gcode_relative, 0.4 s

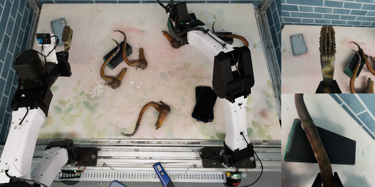R 578 -159 62, 67 -21 -71, 34 -76 55, 17. L 340 306 213, 87 -12 -47, -8 -99 10, 14. Camera -30 22 843, 34 2 -94, 1 -100 -1

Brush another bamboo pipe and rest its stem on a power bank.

T1 G91 G1 X-0.6 Y0.5 Z-0.5 A0.0 B0.0 C0.0 S0.0
T2 G91 G1 X-0.1 Y0.1 Z0.2 A0.0 B0.0 C0.0 S0.0
